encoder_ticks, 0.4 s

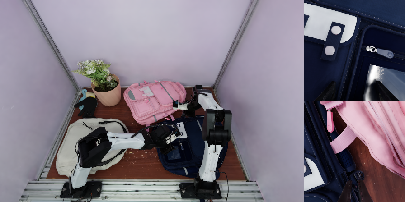R joints -2 119 95 -59 -22 -84, 430 -265 79, 14 37 -92, 98 -16 8, 8. L joints -63 120 79 -10 3 4, 235 -167 48, 24 -58 -78, -92 -39 0, 57. Camera -120 -71 876, 64 2 -77, 1 -100 -1
2023,3405,3133,1380,1802,1097,8,1329,3417,2946,1939,2077,2092,57

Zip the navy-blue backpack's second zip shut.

2069,3423,3139,1306,1772,995,0,1328,3433,2934,1910,2076,2094,56
